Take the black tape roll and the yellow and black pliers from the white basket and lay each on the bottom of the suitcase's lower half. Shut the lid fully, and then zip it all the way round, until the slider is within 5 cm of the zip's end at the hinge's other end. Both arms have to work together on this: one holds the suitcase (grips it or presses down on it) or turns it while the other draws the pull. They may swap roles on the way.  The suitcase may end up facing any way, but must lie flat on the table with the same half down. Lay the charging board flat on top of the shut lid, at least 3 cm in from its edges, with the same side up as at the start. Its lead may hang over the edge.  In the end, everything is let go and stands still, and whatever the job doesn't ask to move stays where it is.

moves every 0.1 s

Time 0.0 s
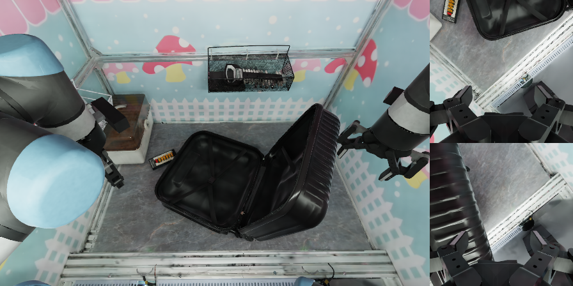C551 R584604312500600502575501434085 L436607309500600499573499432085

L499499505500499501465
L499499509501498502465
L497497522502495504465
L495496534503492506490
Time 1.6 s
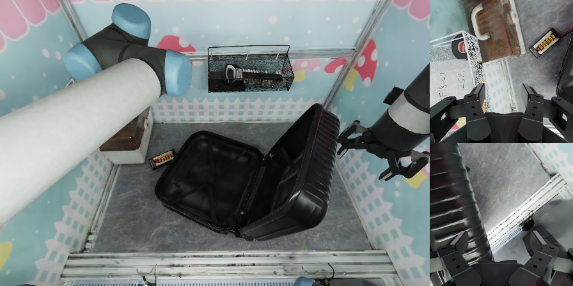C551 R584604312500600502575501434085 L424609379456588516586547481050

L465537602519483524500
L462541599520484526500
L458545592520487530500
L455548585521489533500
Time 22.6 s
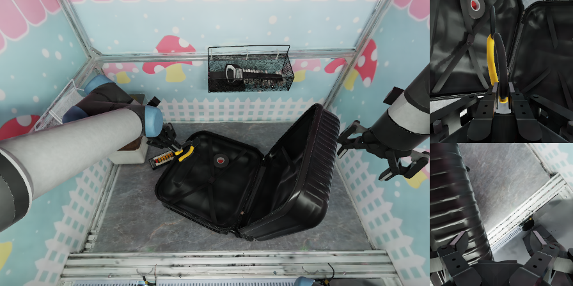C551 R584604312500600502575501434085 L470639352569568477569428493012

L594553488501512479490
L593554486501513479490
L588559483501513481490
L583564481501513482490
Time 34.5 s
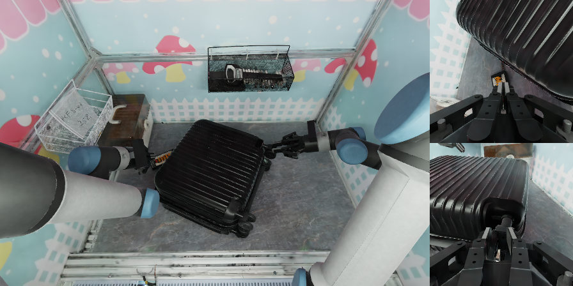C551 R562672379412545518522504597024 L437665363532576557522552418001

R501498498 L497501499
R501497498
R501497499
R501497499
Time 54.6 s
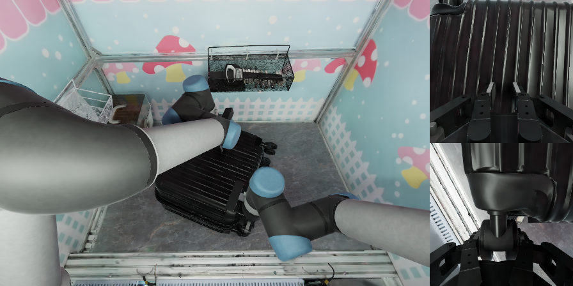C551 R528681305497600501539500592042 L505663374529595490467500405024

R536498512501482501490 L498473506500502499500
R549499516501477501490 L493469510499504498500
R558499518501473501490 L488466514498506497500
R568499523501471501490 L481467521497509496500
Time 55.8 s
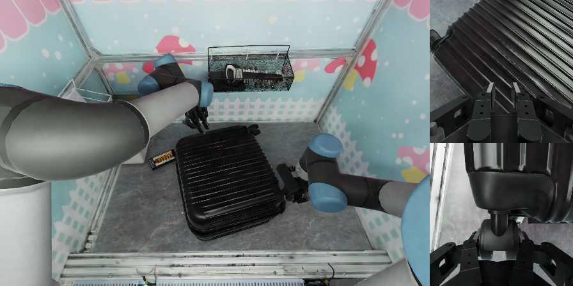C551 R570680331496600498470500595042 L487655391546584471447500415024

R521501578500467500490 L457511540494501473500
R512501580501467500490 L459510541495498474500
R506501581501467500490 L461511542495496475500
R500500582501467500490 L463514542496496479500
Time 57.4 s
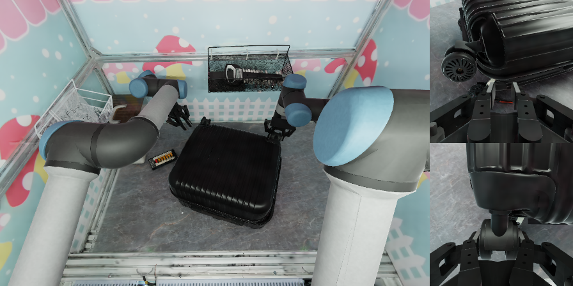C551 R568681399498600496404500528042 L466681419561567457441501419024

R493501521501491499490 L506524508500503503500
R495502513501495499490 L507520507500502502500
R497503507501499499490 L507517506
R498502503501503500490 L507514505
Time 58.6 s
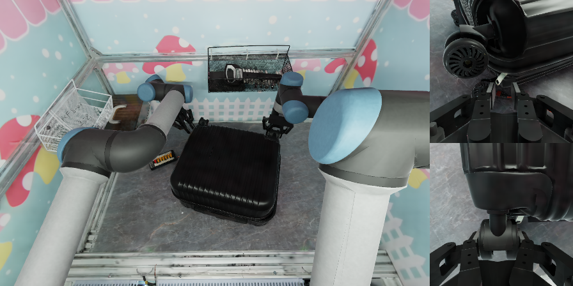C551 R567681403499600496404500529042 L470690421558568455439500421024

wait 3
L505504497
L511510493499499499500
L517514489
L520516486
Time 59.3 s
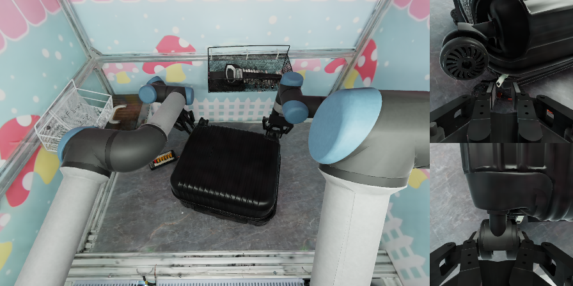C551 R567681403499600496404500529042 L472692420559568455440500420024

L518513488
L514510491
L510506493
L506504495
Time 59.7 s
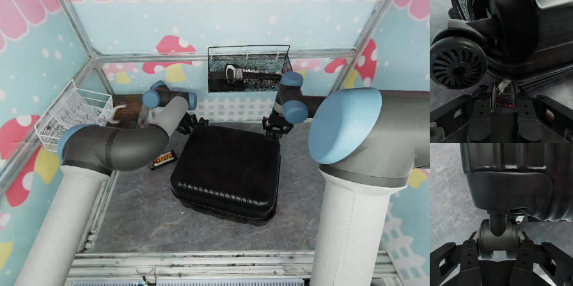C551 R567681403499600496404500529042 L475695418559567455440499420024

L504501497
L502499499
L501498499
L500497500
L500497500
L500497500
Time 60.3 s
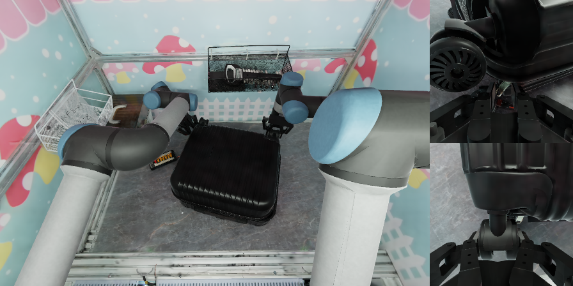C551 R567681403499600496404500529042 L476696417559567455440500420024

L500498500
hold
hold
L500500499500500500486
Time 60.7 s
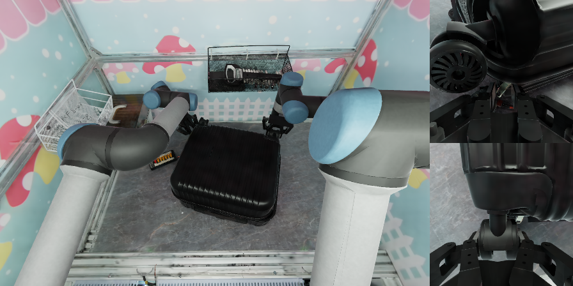C551 R567681403499600496404500529042 L476695417559567455440500420024

L500500499500500500486
L500500500500500500486
L500501500
hold
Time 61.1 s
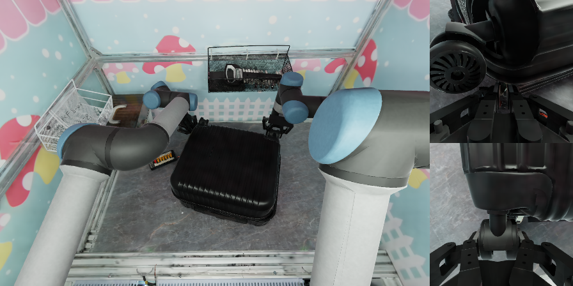C551 R567681403499600496404500529042 L476695417559567455440500420010

hold
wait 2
L496501496500498500500
L492501492500496500500
L488501485501494501500
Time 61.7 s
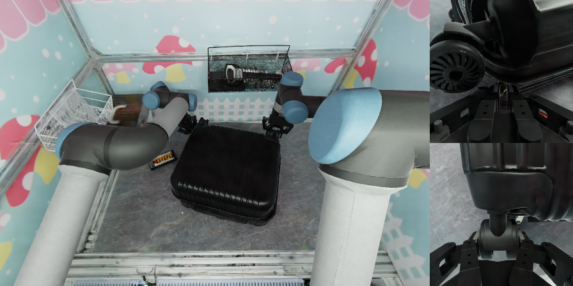C551 R567681403499600496404500529042 L475695417560567456441500419010

L484500479501492501500
L483500473501491502500
L484500469500490502500
L486500467500490502500
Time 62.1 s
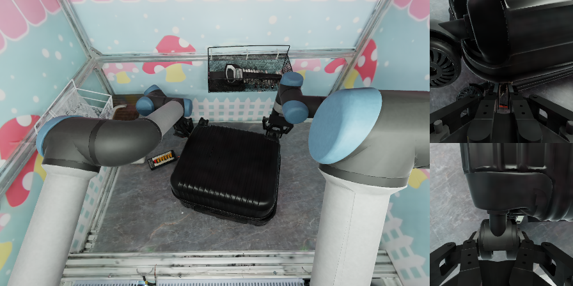C551 R567681403499600496404500529042 L471695411562569462447500415010

L489500466500490502500
L490500463500490502500
L490500461501490502500
L488500454501489503500
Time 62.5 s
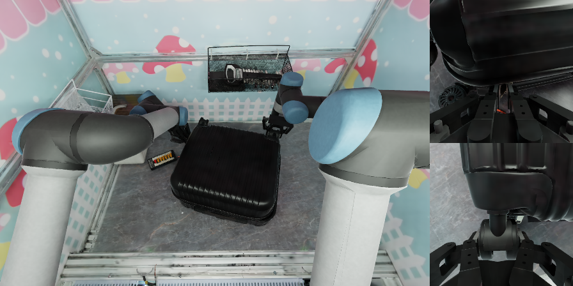C551 R567681403499600497404500529042 L469695403564570467454500411010

L486500449501488503500
L485500442501488503500
L483499438501488503500
L482499434501488503500
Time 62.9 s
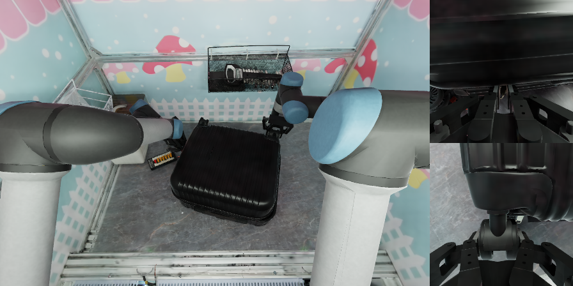C551 R567681403499600497404500529042 L465695390565572475463500407010

L481499432500489502500
L481500433499487498500
L482500434497486493500
L483500437495484482500
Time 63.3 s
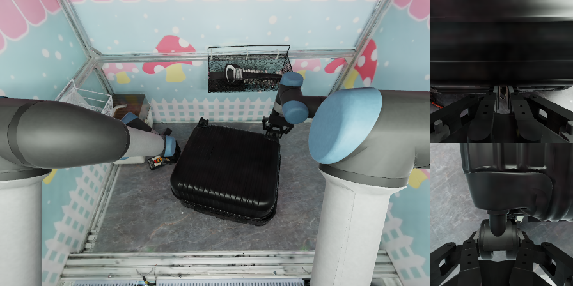C551 R567681403499600497404500529042 L461695374568571481473500404010

L484499440493483472500
L485500446493486465500
L485500451494488462500
L487501455495492468500
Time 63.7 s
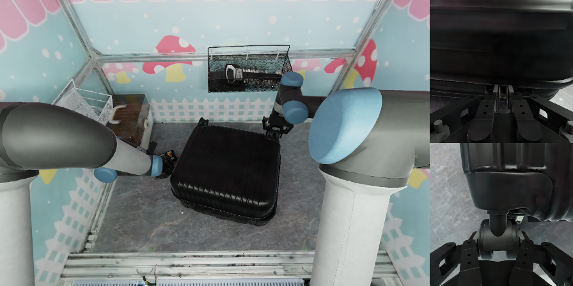C551 R567681403499600497404500529042 L458695361585550486484500401010

L489501458497494475500
L490501462498494487500
L491501464499493497500
L492501470500490504500
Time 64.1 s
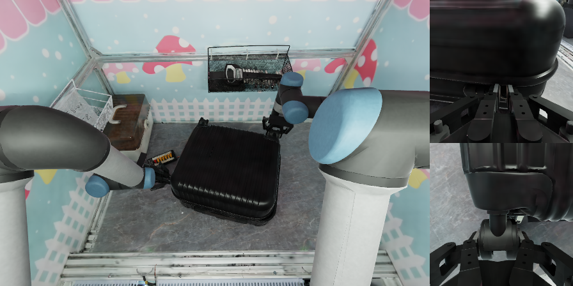C551 R567681403499600497404500529042 L455695351592537490489500401010

L493500474500488508500
L494499478500486510500
L495499481500485510500
L496499482500485510500
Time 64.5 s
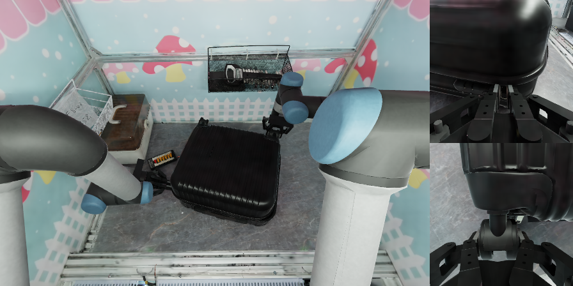C551 R567681403499600497404500529042 L454695346590544500500500400010

L497499483499485509500
L498499483499484509500
L500499483499483509500
L501499482498482510500
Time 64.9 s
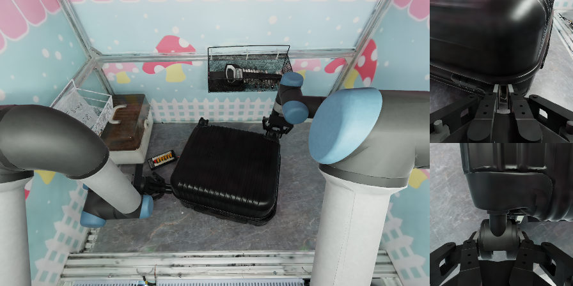C551 R567681403499600497404500529042 L453695342585551511513500401010

L503499482498481510500
L504499481497479511500
L505499481496477512500
L506498480495475513500
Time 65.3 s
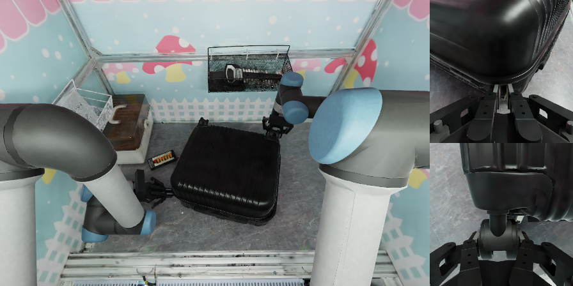C551 R567681403499600497404500529042 L454694338577559524530500404010

L508498480494473513500
L509497479493471514500
L511497480492470514500
L512497480491470514500
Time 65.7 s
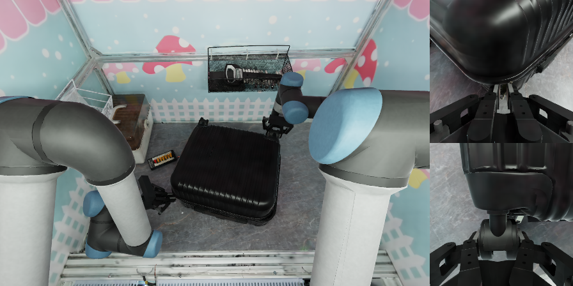C551 R567681403499600497404500529042 L457694333562569536551500414010

L513497480490470514500
L515498481490471514500
L517499482489471514500
L520499483489472513500
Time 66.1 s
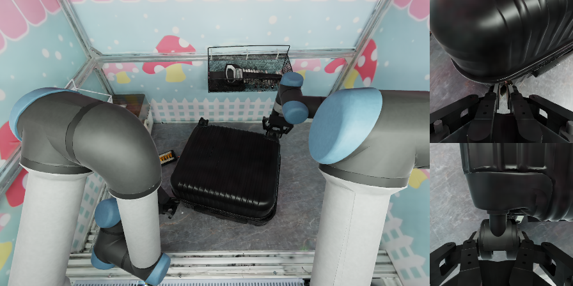C551 R567681403499600497404500529042 L460694328543579543570500429010

L522500484488473512500
L526500486489474510500
L529500487489475508500
L534500488490476507500
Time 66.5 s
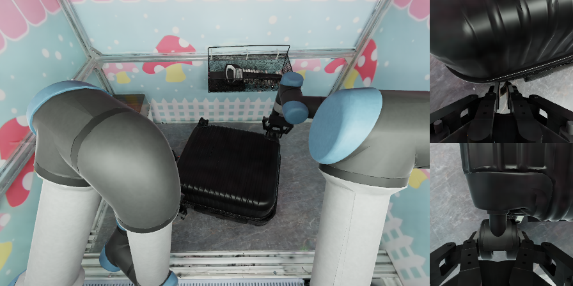C551 R567681403499600497404500529042 L466694325527587542584500446010

L538500488491477505500
L545500487493479504500
L500500500500500500500
L500500500
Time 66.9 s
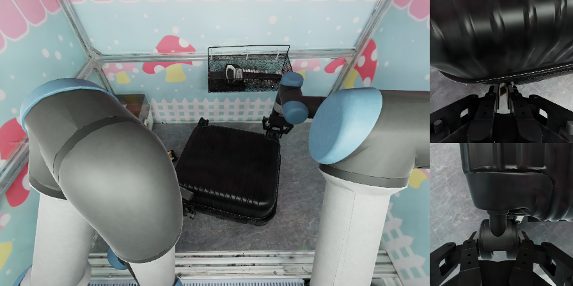C551 R567681403499600497404500529042 L471694323521589541589500454010

L495500501
L495500501
L497500501
L498500500
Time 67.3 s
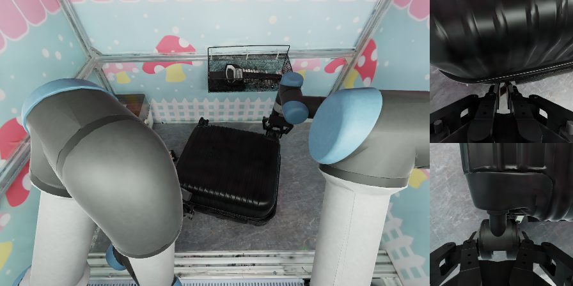C551 R567681403499600497404500529042 L470694324522588541588500452010

hold
hold
hold
hold
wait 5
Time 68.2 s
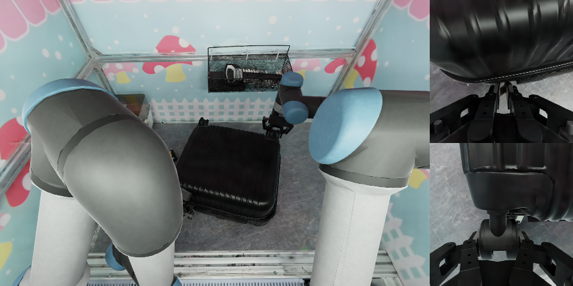C551 R567681403499600497404500529042 L470694324522588541588500453010

L505501499498497501500
L509500497496496501500
L516500496496493501500
L521500494496491502500
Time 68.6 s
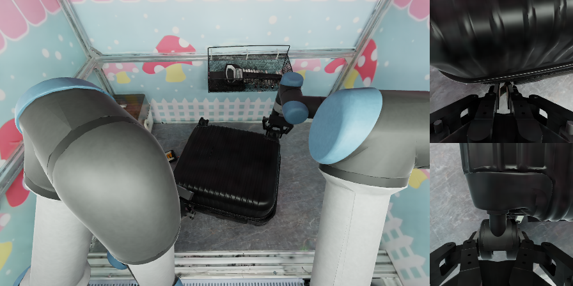C551 R567681403499600497404500529042 L471694323520589540590500456010

L528500492496489501500
L533500491497489501500
L539500489498489501500
L543500487498490501500
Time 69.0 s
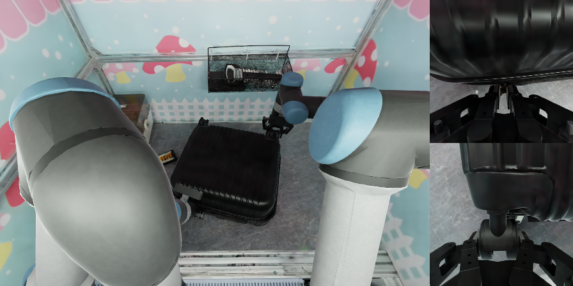C551 R567681403499600497404500529042 L479694321515591539593500464010

L549500486499491500500
L554500484499492500500
L559500483500494500500
L562499482500495500500
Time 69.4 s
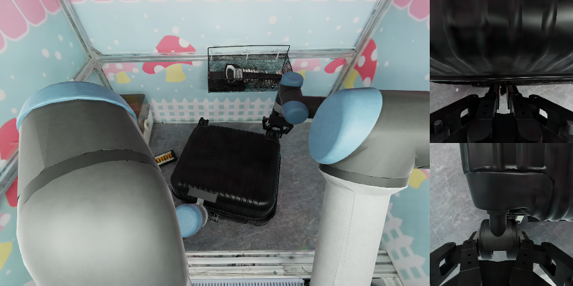C551 R567681403499600497404500529042 L491694318512591540596500471010

L563499482500496500500
L564499482
L562500483
L560500484
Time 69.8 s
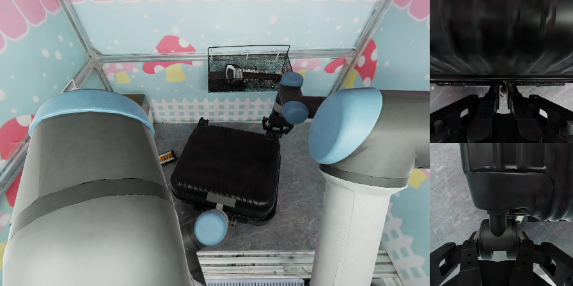C551 R567681403499600497404500529042 L505694313511591540596500474010

L555500486
L550500487
L543500489
L538500491
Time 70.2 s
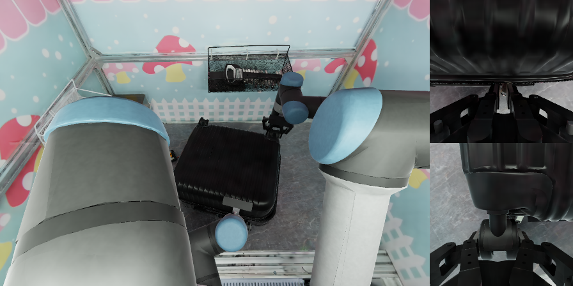C551 R567681403499600497404500529042 L517694310510591540597500474010

L532500493
L527500494
L521500496
L516500497
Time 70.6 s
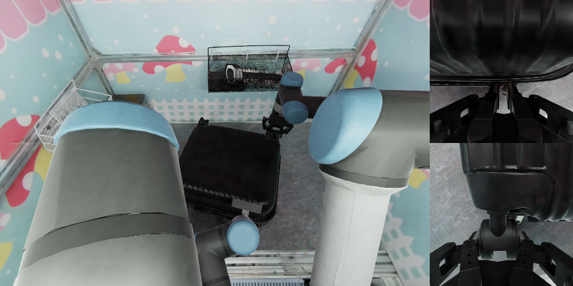C551 R567681403499600497404500529042 L523694309511591540597500474010

L510500498
L505500500
L502500500
hold
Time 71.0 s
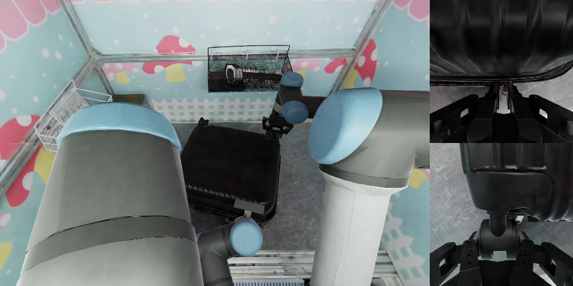C551 R567681403499600497404500529042 L525694308511591540597500474010

hold
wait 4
R499500500499500500520 L501498499500500500512
R499500500499500500520 L501497499500500500512
R499497500499500500520 L500488495499500500512
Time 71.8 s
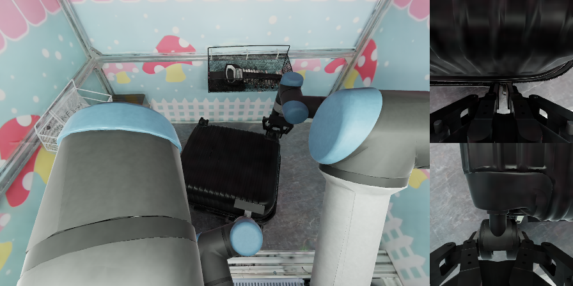C551 R567681402499600497404500529042 L525694308511591540596500474010

R499495501500500500520 L499479492499500500512
R500484501500500500519 L499463489498501500500
R501473502 L498451487497502501500
R504454495500505501500 L498434490492509503500
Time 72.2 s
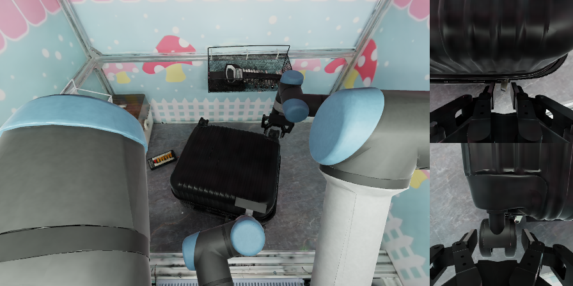C551 R566678402498600496404500529062 L525686306511592538596500473022

R507439489499510502500 L498420492487516505500
R514432465497525504500 L497408506482530504500
R521430444494539506500 L496400518478542502500
R523443417491554508500 L498420546484551500500
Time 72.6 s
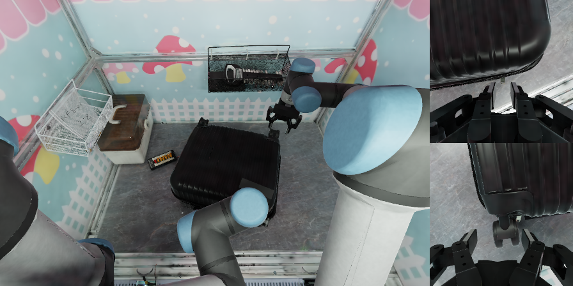C551 R569663395494600494411498545062 L525667307513596523588499453022

R524457397488566510500 L500442569490557497500
R517472387485571510500 L504466590498556496500
R511482384484572510500 L508484604503555497500
R500490384482572510500 L513492606505549500500
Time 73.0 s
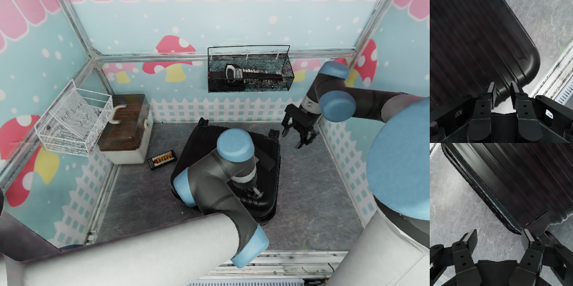C551 R573655369481598490450499586062 L526656326523597509558494418022

R492495386481571510500 L518495602505544504500
R481499388479569509500 L520496588503536507500
R473503391478568509500 L522497574502529509500
R464507394476567508500 L519506556500522508500
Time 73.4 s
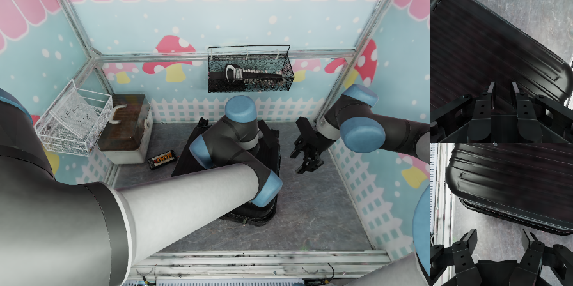C551 R569654342467594489505514599062 L531655348521598506529499404022

R457510397475566507500 L516514543499517507500
R450513401473563507500 L510521526499510505500
R446516404472561506500 L506526513499505503500
R441518407471558505500 L502524504
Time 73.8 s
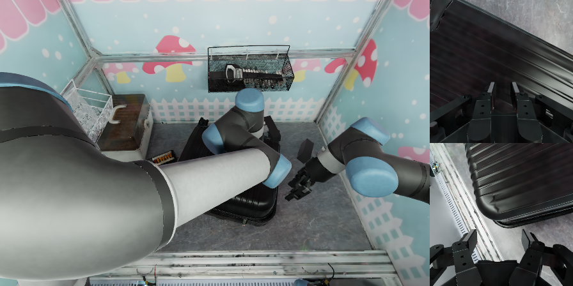C551 R557657318455589490552535578062 L535659355517599503518500402022

R438520410470556504500 L499520499500499501500
R435521412469552503500 L499514498
R433521413469549501500 L498510497
R433521413469545499500 L499505497
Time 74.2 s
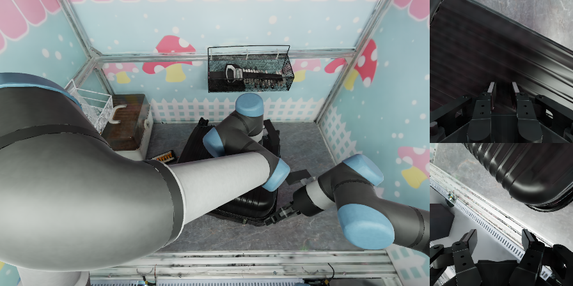C551 R541661296448585489577552536062 L535663355517599503519500402022

R434521412469542496500 L499502498
R440521412470537492500 L499500498
R445521412471533488500 L499500498
R458520419477528481500 L499500498
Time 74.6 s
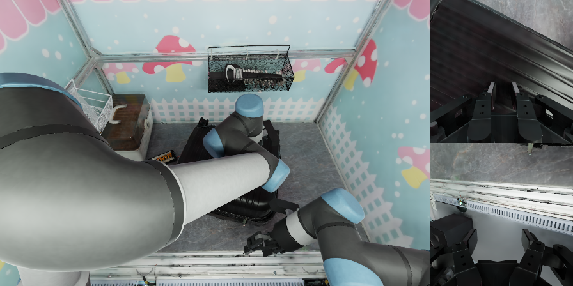C551 R526666275449584484586551496062 L535663355517599503519500402022

R469520427483524476500
R484518457498521468500
R495516486512518462500
R502509538530515460500
